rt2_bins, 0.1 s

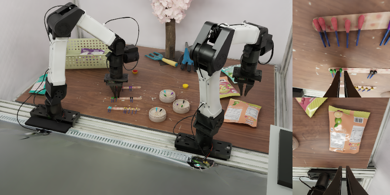R 204 -415 139, 4 1 -100, 1 -100 -1, 11. L 205 116 22, -10 -1 -100, 31 -95 -2, 9. Camera -916 -390 828, 79 26 -56, 31 -95 0

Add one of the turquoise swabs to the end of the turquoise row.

0 128 128 128 128 128 128 224 130 122 141 121 119 127 214
